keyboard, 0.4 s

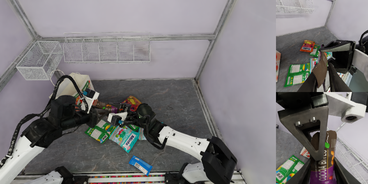R -134 565 362, -93 -5 36, 28 -70 66, 51. L -158 549 343, 65 49 58, 74 -27 -61, 25. Camera 881, 0 77 64, 100 0 0

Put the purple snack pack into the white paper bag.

R> f1 x3 L> s1 x6
